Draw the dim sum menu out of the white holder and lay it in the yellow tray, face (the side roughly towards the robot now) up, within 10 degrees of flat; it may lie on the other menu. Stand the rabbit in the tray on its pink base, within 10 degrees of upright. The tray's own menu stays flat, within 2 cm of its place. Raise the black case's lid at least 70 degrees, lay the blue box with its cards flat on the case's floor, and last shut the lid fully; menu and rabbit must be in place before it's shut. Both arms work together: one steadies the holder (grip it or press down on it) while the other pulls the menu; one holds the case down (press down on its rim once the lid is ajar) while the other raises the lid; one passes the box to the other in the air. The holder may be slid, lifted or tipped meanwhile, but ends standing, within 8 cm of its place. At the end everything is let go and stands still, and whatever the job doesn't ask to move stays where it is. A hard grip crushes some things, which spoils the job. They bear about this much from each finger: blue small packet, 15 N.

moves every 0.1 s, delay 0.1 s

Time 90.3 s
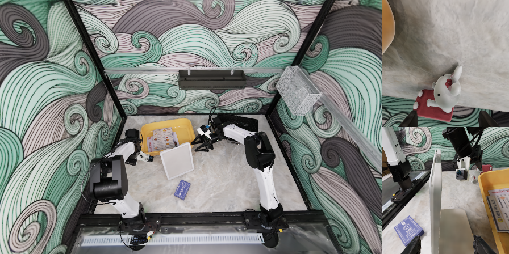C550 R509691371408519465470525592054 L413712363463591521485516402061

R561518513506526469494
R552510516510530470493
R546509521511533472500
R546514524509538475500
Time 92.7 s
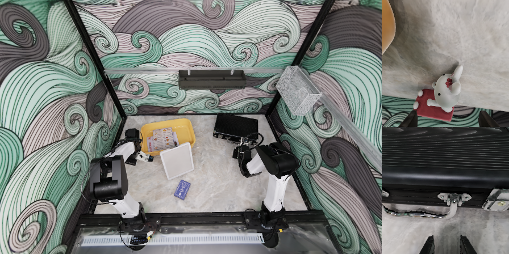C550 R583722391517544588598501481026 L413712363463591521485516402061

R507489505506507499500
R506492504505506499500
R505495502503504499500
R504499500
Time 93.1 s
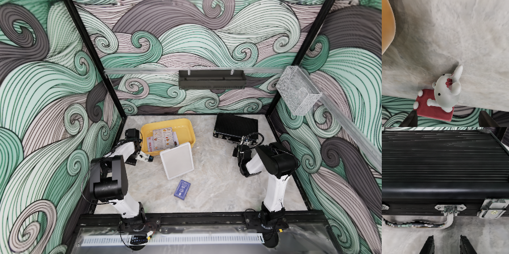C550 R584719393521540589597501476026 L413712363463591521485516402061

R502501500
hold
hold
hold
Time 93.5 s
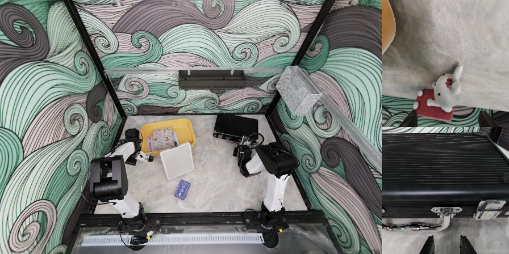C550 R584719393523539589597501475026 L413712363463591521485516402061

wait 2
R501502506 L497510502
R503503512499501500500 L493520505499500500500
R504504515 L490527505
R505507512 L488529506
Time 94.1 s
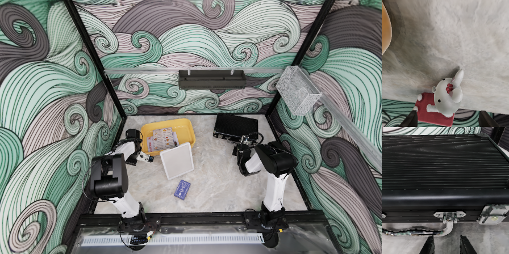C550 R584718395523538590597502475026 L413715364463591519485514402061

R506510508497500499500 L487526504
R506512506496499499500 L487524504
R503509504497498499500 L491516502
R502507502497498499500 L494510501
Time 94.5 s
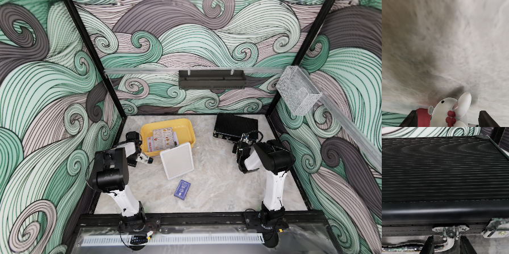C550 R585719399524538590596502473026 L410723365463591518485513402061

R501506499497498499500 L497505499501499499460
R500505499497498499500 L497505497500499499460
R501505499 L497505496500499499460
R501505499 L497505496500499499465
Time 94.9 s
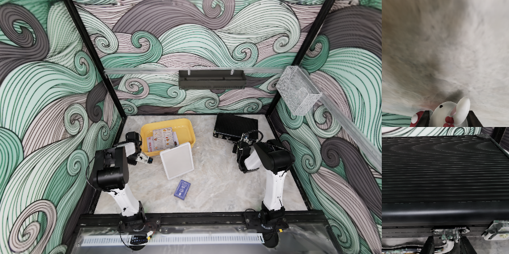C550 R585720399524538589596502474026 L409723367463591520484515402035

R501504499 L498505496500499499465
R500504499 L499505495499499499465
R500502499 L500493494
L500482494
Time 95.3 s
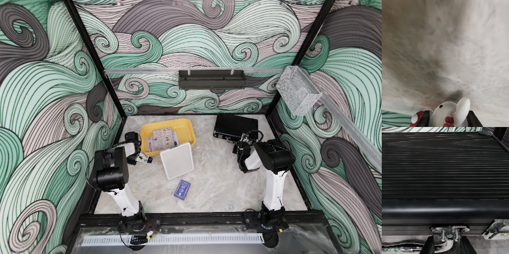C550 R585721399523540589597500475026 L409723367463590521485516403035

L506464499502499495490
L512446507506498491490
L526428520515497483490
L536419529521495476490
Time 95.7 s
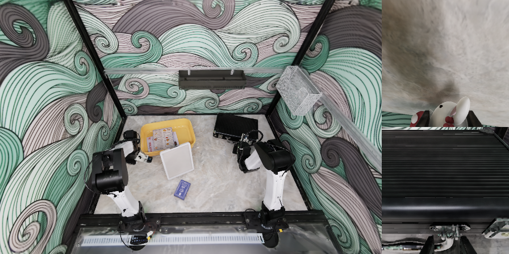C550 R585721399523540589597500475026 L411717366469593520486516402035

L551424530521494469490
L562432528519495464490
L572445529515497460490
L580451531513499457490
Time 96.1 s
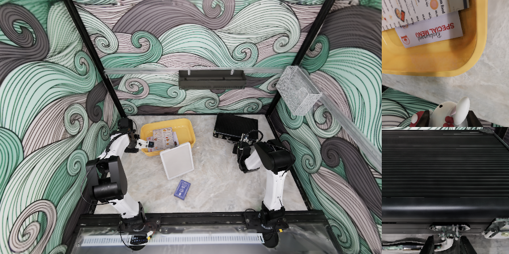C550 R585721399523540589597500475026 L422698376492593537498537407035

L584457536510499455490
L586464540507500454490
L587477542503501453490
L588481544501503453490
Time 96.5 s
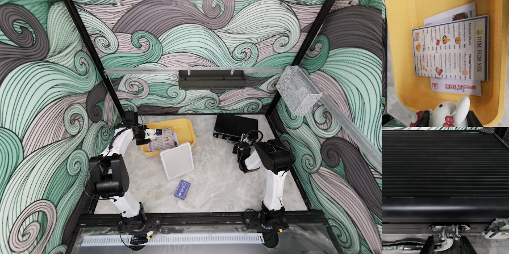C550 R585721399523540589597500475026 L444690386528586544515541410035

L587482546500504454490
L587479549500505454490
L586478548500506454490
L583478546499508455490
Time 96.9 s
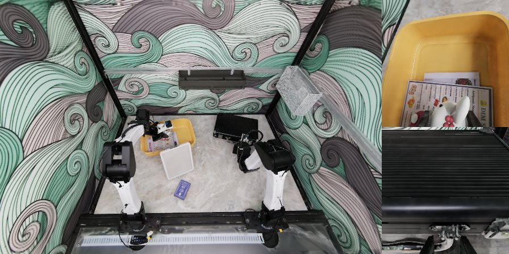C550 R585721399523540589597500475026 L470696400564567537530523407035

L569474538500508461490
L556469531502509467490
L537464520505507477490
L524462513507505484490
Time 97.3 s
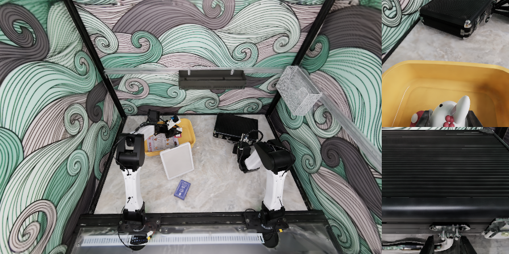C550 R585721399523540589597500475026 L485699409583547531531507405035

L516465507508504490490
L513469505507504493490
L512473504507504495490
L511474504507504495490
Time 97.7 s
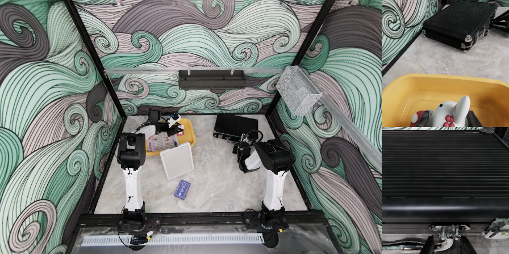C550 R585721399523540589597500475026 L487696411585542531531506405035

L510477503506503496490
L507484502505502497490
L503490501503501499490
L501493501
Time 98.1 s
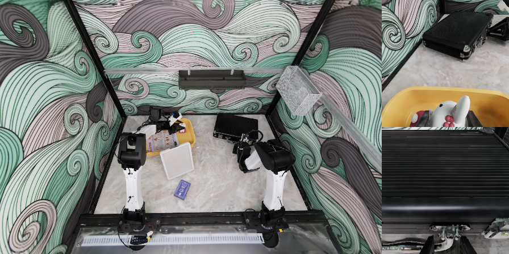C550 R585721399523540589597500475026 L489692411588538530529509405035

L499495501
L499496500
L499497500
L499497500
L499497500
L499497500
L499497500
L499497500
L499498500
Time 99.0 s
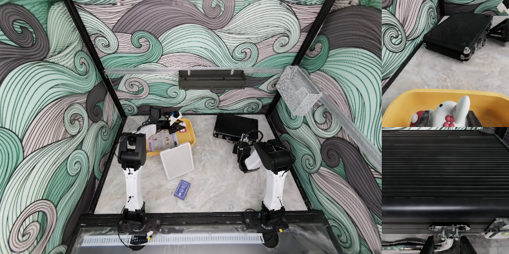C550 R585721399523540589597500475026 L489691412588537530529510405035

hold
hold
hold
hold
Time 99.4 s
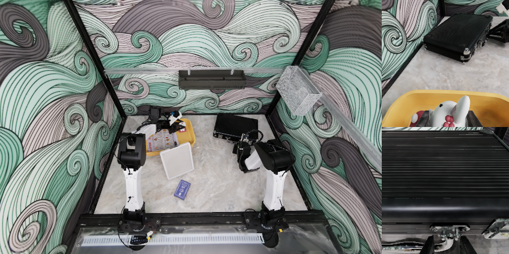C550 R585721399523540589597500475026 L489690411588537531529511405035

R500500500501501500495 L497510500501500496507
R500500500501501500495 L495518499502500491500
R500500500500500500494 L496531498501500491500
R499501500500500500494 L498541498499501493500
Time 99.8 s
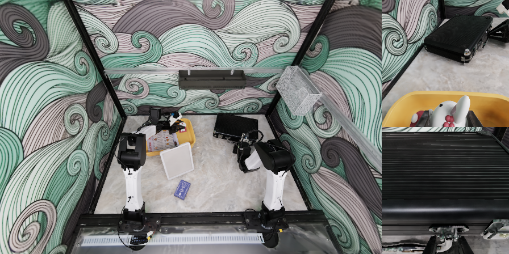C550 R586721399523539589597500475021 L490691411589534531529512405036

R499502500500500501494 L497544502499501495500
R499502500500500501494 L497553502498501496500
R499502500500500500494 L496555498495500497500
R499502500500500500495 L496550497495500498500
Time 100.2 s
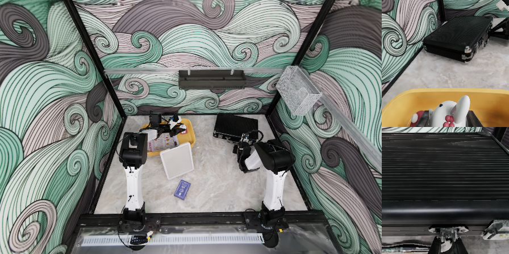C550 R586721399523539589597500475012 L490698412590529532529515405036

R499502499499500500495 L496541497495500498500
R499502500499500500495 L497536497496500498500
R499503500499499500495 L496532496495500498500
R499502500499499500495 L496531495494500499500
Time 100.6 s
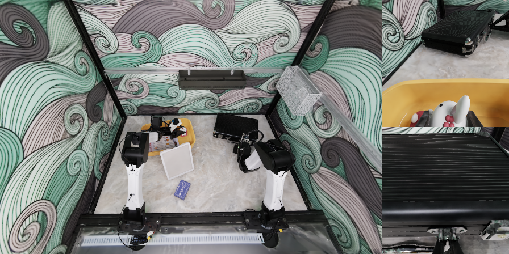C550 R586720399524539589597501474007 L490704412590528532529516405036

R499502500499499500495 L496529494494500499524
R499503500499499500507 L496529494493500499524
R499493500 L496529494493500499514
R499483500 L495531493492500499500
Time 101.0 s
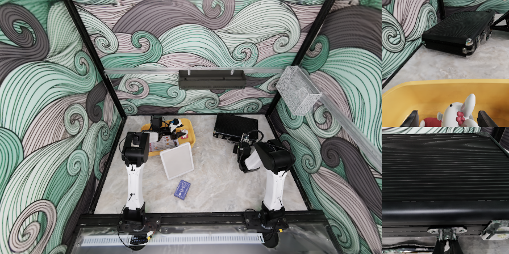C550 R586720399524539589596501474007 L490704413591527532528517406059

R499473501 L483525489492499500500
R499464503 L472514487493499500500
R500458506 L459495485496499500500
R501454509503500499500 L452481484
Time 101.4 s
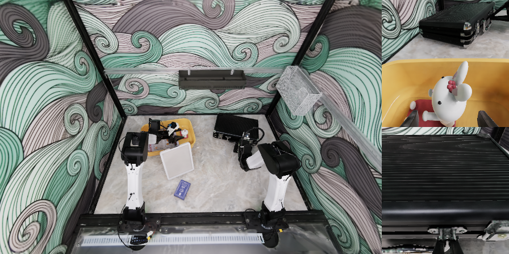C550 R586717398523543587597500474007 L484712410590529531530509405059

R502451513505500499500 L474458485491498501495
R503448515507500499500 L499439488483495502495
R502454515508500498500 L533428491475489503494
R502459514509500498500 L556427495470484504494
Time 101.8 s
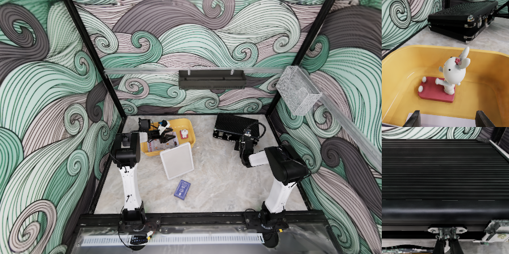C550 R586712398522548585597500475007 L474703407589533533535498406054

R502463514510501498500 L566435495466476503494
R502464514511501498500 L565443497465469502494
R502464514511501498500 L556452498467461499494
R502464514511501498500 L550453501470457496494
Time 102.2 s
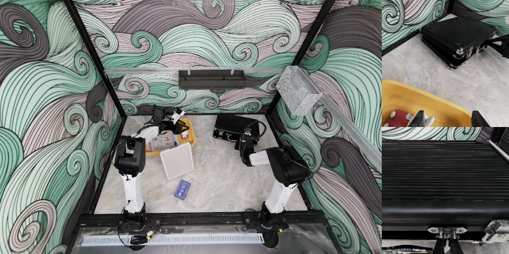C550 R586711398522548585597500475007 L498684405583544535549474417045

R502465513511501498500 L545457503475454492494
R501469512510500498500 L542457505479452488494
R500477509508500499500 L537463507483452484494
R500487506506500500500 L535466510487451481494
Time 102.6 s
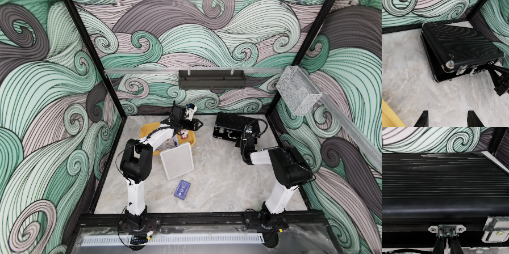C550 R586704401523543588597500475007 L519678402568553550573449455036

R499494503503500500500 L532473513491452478494
L532481516494452475494
R499503500 L531503517494453474494
R500505499 L530523516494453473494
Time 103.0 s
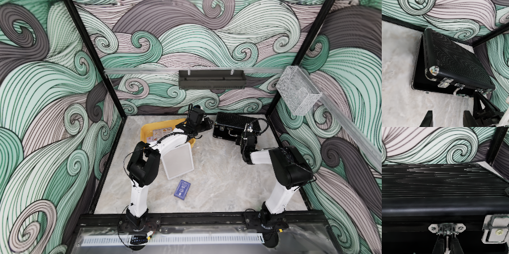C550 R586701402524539589597500474007 L531674402556548567573434486028

R499505498 L525541514495454473494
R498506498 L522548512497455473494
R499505498 L514550510501458474494
R500505498 L508550508503460475494
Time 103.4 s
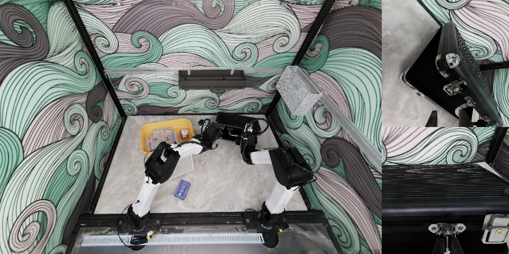C550 R587701402524538589597500474007 L542695402537548580558421520019

R499505498 L501536506505467480494
R499505499 L497522505507474483494
R499505498 L496499507508481488495
R499505499 L497484507508487491495
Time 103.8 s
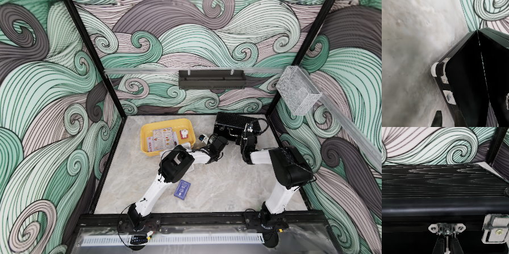C550 R587701402524538589597500474007 L543715401522545587539415534011

R499505499 L498482505507491495495
R499505499 L500485504505494497495
R499505499 L500487502504495499500
R499505499 L500488502504495499500
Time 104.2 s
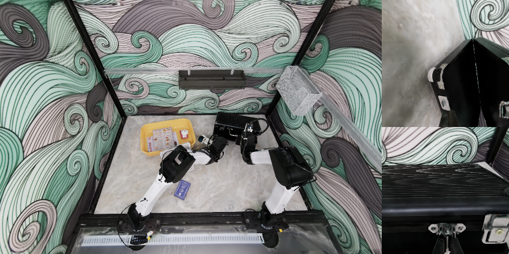C550 R587701402524538589597500474007 L543713403519541589532411533000

R499505499 L500491501503496500500
R500504499 L500495499502497501500
R500504499
R500503499
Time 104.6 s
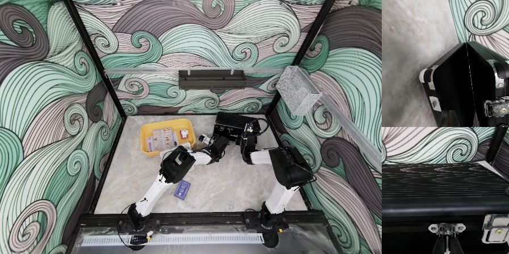C550 R586701402524539589597500474007 L543710403516538591531410532000

R500502499 L499502500
L500502500
L500503500
L500503500
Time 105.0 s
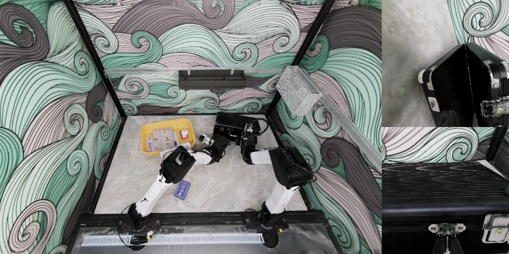C550 R586701402524540589597500474007 L543710403515537592530410531000

L499504500
L499504500
L500503500
L500502500
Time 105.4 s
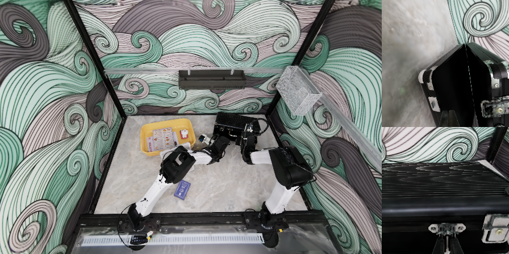C550 R586701402524540589597500474007 L543710403515537592531410532000

hold
hold
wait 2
L502499509
L503498518
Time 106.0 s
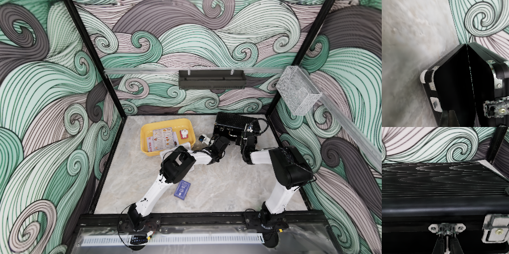C550 R586701402524540589597500474007 L543710403515538591531410532000

L505499525
L503501529
L500504529
L499506526
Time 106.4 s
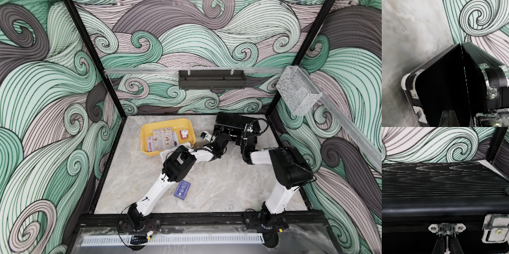C550 R586701402524540589597500474007 L546709410516536592529409531000

L500506521499501503500
L501506519499501502500
L500505512
L499504507
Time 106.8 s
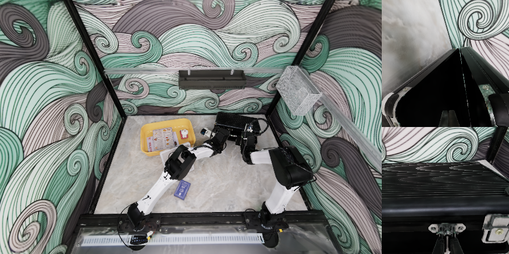C550 R586701402524540589597500474007 L547710417515536592529409531000

L497503503499501502500
L498501502
L498503503500501502515
L498506503500501501515
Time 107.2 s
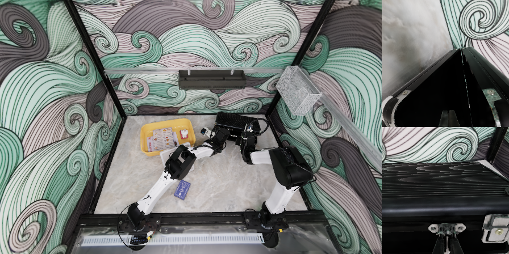C550 R586701402524540589597500474007 L547711418515537592530410531004

L498508503500501501525
L498509502500500501515
L498508503500500500521
L499507503501500500514
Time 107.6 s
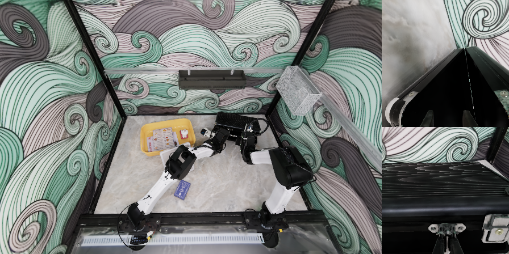C550 R586701402524540589597500474007 L547714418515538591531411532035

R500501500500500500516 L499503503501500499507
R500501500500500500516 L498506502
R498501491500500500510 L497507502
R496503481 L498507501
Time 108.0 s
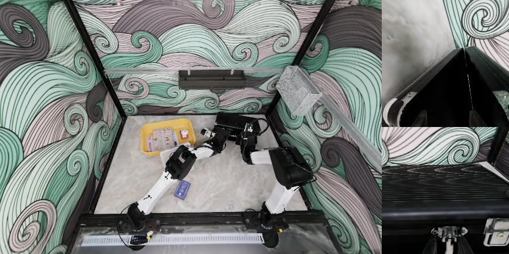C550 R586701402523538590597502475022 L547713418516537591530410531042

R500509475500500499495 L498507502
R503510477504500498495 L498506501
R509515484508501497494 L497506501
R513518490511501496494 L497506501
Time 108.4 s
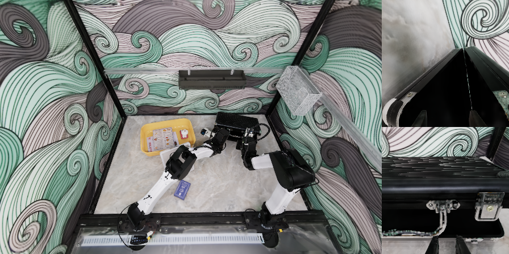C550 R586704395521538590597501476017 L547713418516536592530410531042

R516519501511502496494 L497506500
R518515509511502496495 L497506500
R515503522511501498495 L497506500
R512497530508500499495 L497506500
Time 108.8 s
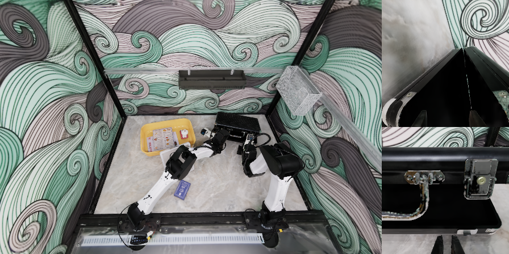C550 R591714395524530592597500475005 L547713418516536592529409530042

R509490537506499499495 L497506499
R509490536504499499500 L497506499
R507482526 L498506499
R505475517497500498500 L497506499
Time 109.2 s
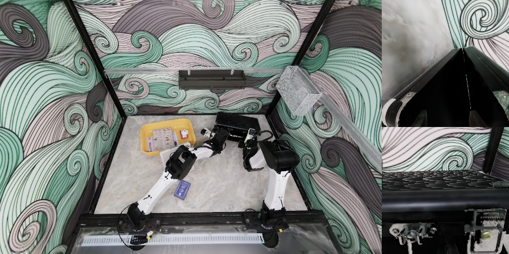C550 R593707405524520595597503475000 L547713418517536592529409530042

R505467516497499498507 L497506499
R508450522501498498500 L497506499
R510441532505498498500 L498506498498500503500
R512442537506497498500 L498506498498500503500
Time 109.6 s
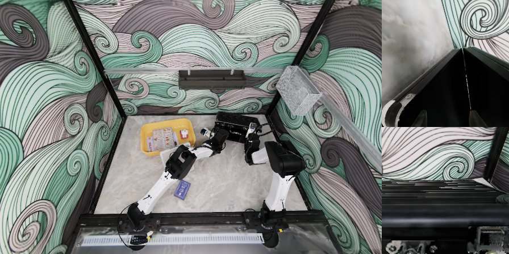C550 R595696412522521595597501477000 L547713419517536592529409530042

R513451540504497498500 L498505498
R513459542503497498500 L498504498
R514466545502497497500 L499504498
R514473548503497497500 L499504498
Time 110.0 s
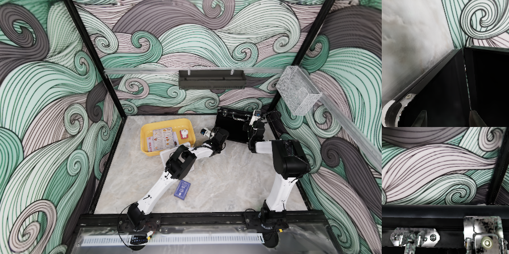C550 R599680425520513597598502480000 L547713419517536592529409530042

R515485551501497498500 L499504499
R515493551501497498500 L499504498
R516500552500497498500 L499504498
R516506552500497498500 L499504499
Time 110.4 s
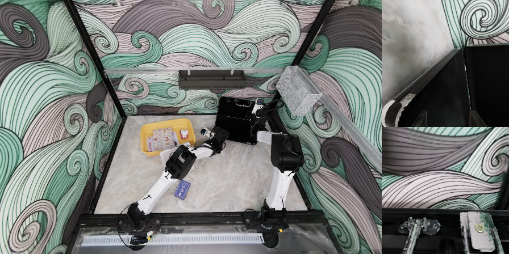C550 R603673440518507598598502482000 L547713419517536592529409530042

R514512546498498498500 L499504499
R512517539497499499500 L499504499
R505518514495499499500 L499492498
R500519493494499500500 L498480498
